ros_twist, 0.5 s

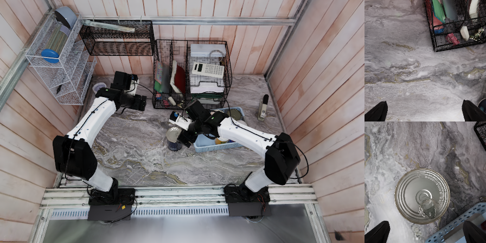R 246 -16 145, 25 50 -83, 90 -43 1, 86. L 388 205 197, 54 -13 -83, -24 -97 0, 86. Camera -189 0 948, 53 -2 -85, -2 -100 1

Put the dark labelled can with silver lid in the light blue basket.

right_twist: {linear: {x: 0.001, y: 0.001, z: -0.001}, angular: {x: 0.00, y: 0.00, z: 0.00}}
right_gripper: {position: 0.087}
left_twist: {linear: {x: 0.000, y: 0.000, z: 0.000}, angular: {x: 0.00, y: 0.00, z: 0.00}}
left_gripper: {position: 0.087}
